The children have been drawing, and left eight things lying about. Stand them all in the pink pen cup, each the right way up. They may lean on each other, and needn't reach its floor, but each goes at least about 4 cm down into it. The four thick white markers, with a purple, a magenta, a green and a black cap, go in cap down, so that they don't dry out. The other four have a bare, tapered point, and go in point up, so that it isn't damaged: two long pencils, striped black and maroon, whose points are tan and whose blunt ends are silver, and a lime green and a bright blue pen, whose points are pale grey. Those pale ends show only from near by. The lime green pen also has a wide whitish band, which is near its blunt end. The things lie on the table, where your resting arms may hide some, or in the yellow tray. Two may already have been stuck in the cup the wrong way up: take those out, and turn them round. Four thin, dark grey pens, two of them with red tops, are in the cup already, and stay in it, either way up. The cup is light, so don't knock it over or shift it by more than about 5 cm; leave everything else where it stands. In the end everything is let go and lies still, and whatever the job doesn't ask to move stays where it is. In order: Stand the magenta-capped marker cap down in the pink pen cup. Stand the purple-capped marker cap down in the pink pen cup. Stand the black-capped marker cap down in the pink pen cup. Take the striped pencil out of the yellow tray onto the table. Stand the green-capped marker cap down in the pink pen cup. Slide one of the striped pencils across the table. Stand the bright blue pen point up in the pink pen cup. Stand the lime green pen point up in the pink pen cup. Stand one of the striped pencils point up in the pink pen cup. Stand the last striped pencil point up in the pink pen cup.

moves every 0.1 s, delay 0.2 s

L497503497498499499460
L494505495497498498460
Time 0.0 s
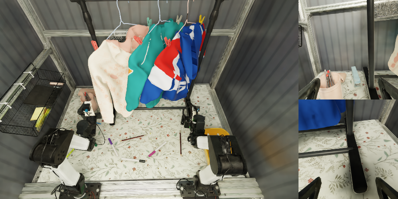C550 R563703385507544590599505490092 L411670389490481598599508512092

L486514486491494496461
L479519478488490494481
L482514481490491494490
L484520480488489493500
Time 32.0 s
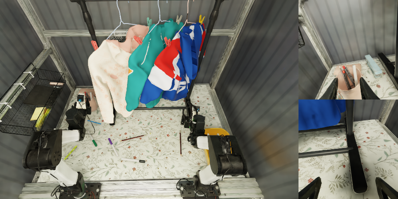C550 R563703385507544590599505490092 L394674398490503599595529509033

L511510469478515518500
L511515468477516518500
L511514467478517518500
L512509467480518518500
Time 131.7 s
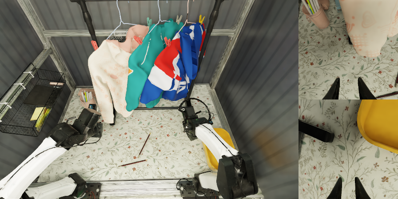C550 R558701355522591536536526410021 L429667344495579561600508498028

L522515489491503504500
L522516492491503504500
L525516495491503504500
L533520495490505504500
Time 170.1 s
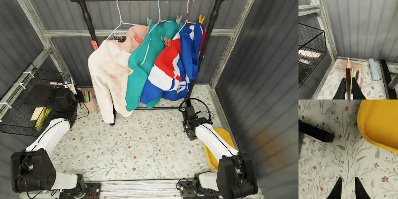C550 R558701355522591536535526410021 L389652398473522594596507526009

L501496500
L500497500
L500496500
L500497500
L500497500
L500497500
L500498499
hold
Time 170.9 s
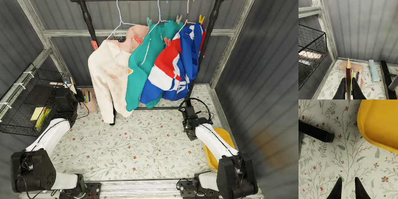C550 R558701355522591536535526410021 L389652399473521594596507526009

hold
hold
L499499509
L498498519501500501492
L496499533
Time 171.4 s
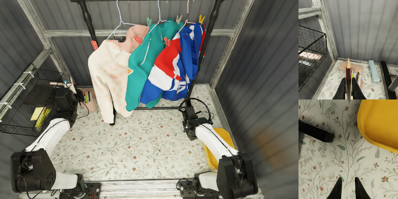C550 R558701355522591536535526410021 L389651399473521594596507526009

L495505543
L494508544499501501492
L494508544500501502492
L495509544
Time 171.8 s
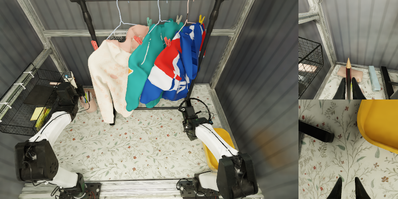C550 R558701355522591536535526410021 L388649408473519594596507526009

L494509538501501502492
L494520530
L494530523501501502492
L494538513
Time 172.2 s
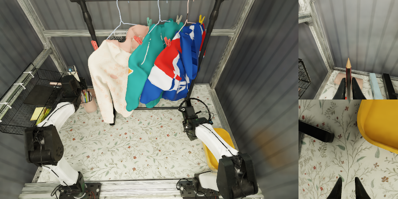C550 R558701355522591536535526410021 L388650421473518595596506526009

L494543504
L495548495
L495549493
L496547493
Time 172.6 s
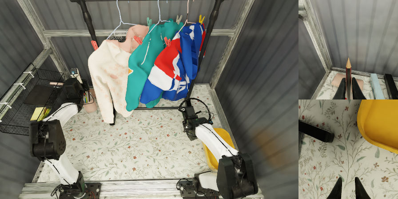C550 R558701355522591536535526410021 L387658424474517595596506526009

L496544493
L496537494
L496532495
L496529495
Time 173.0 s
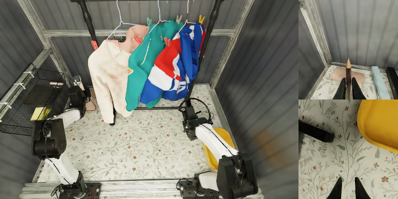C550 R558701355522591536535526410021 L387669421474517595596506526009

L496529495
L496529495497500502492
L496527496497500502492
L496527496497500502492
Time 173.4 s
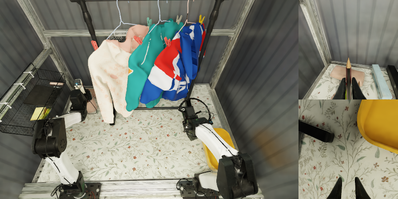C550 R558701355522591536535526410021 L387673420474515595596506526009

L496528495496500502492
L496530495496500502492
L496529495496500502492
L496527496496500502492
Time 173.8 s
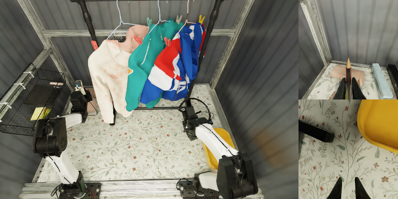C550 R558701355522591536535526410021 L387674420474514595596506526009

L496524496496500502492
L496522497496500502492
L496522497496500501492
L496523497495500501492
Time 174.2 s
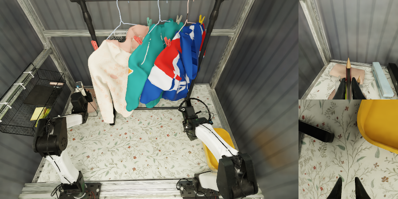C550 R558701355522591536535526410021 L387676419474513596596506526009

L496523496495500501492
L496521497495500501492
L498513498497500501492
L500503500
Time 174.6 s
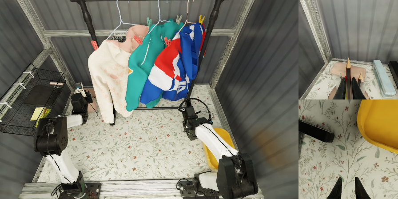C550 R558701355522591536535526410021 L386679419473516595596507526009

hold
L501498500
hold
hold
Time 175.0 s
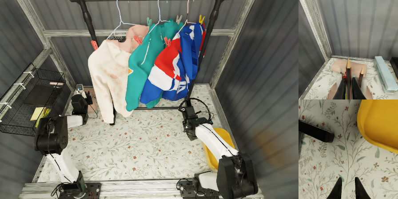C550 R558701355522591536535526410021 L386682418473517595596508526009

hold
L500499500500500500514
L500499500500500500514
L500499500500500500512
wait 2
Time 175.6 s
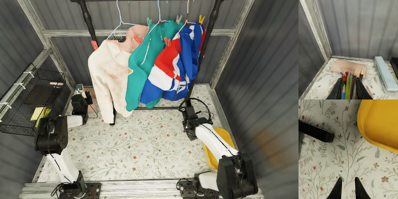C550 R558701355522591536535526410021 L386682418473517595596508526021

hold
L502496496
L503493491
L507482476499500500524
L511469463500501499524
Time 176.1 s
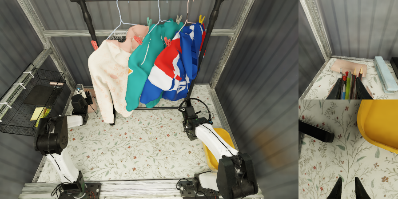C550 R558701355522591536535526410021 L386682418473518595596508526021

L512463456498502497512
L512468458496503495500
L512485464492504494500
L511503472490504494500
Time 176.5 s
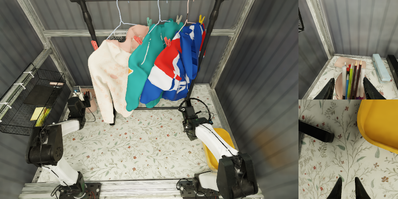C550 R558701355522591536535526410021 L387674407473518595596508525044

L510513476488504494500
L509514479489503494500
L508509480491503494500
L507503482493502494500
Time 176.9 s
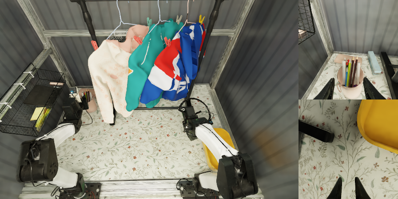C550 R558701355522591536535526410021 L390671399477524594597506522044

L506502484494502495500
L506503486495502495500
L506503486495502496500
L505503487495502496500
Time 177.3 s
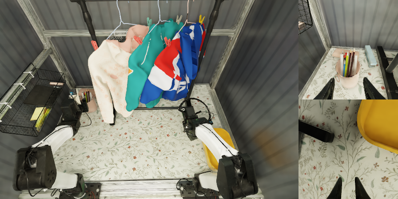C550 R558701355522591536535526410021 L391671394481530593598504519044

L504501488496501496500
L503500490497501496500
L501501493498500497500
L501501494
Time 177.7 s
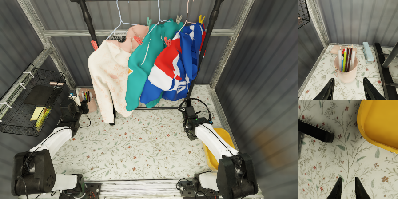C550 R558701355522591536535526410021 L393672392484534593599503516044

L500500495
L500499496
L499498496
L499498497
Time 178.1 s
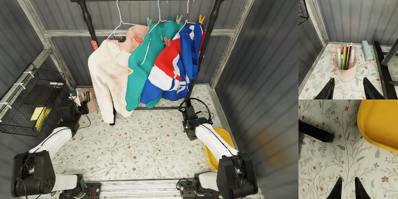C550 R558701355522591536535526410021 L393673391484536592599502516044

L499498498
hold
hold
hold
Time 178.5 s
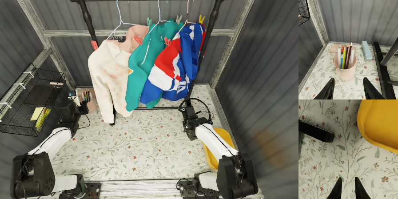C550 R558701355522591536535526410021 L393672390484536592599501516044

hold
hold
hold
hold
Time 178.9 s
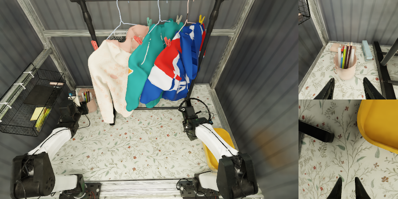C550 R558701355522591536535526410021 L393672390484536592599500517044

hold
hold
hold
hold
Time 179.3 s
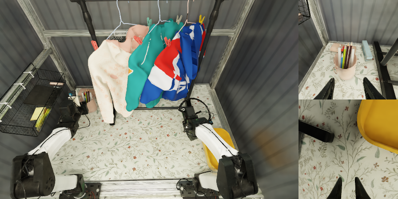C550 R558701355522591536535526410021 L393672390484536592599500517044

hold
hold
hold
hold
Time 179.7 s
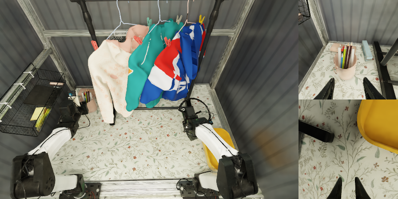C550 R558701355522591536535526410021 L393672390484536592599500517044

done
